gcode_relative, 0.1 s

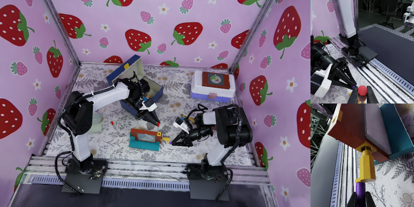R 127 -137 69, -29 87 -39, 71 -8 -70, 12. L 161 -42 225, -63 -74 -25, -76 65 0, 11. Camera -194 -42 911, 56 1 -83, 4 -100 1

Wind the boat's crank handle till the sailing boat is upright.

T1 G91 G1 X0.8 Y0.7 Z0.1 A-0.3 B0.4 C-0.2 S8.7
T2 G91 G1 X-1.5 Y-0.8 Z-5.2 A0.0 B0.0 C0.0 S0.0
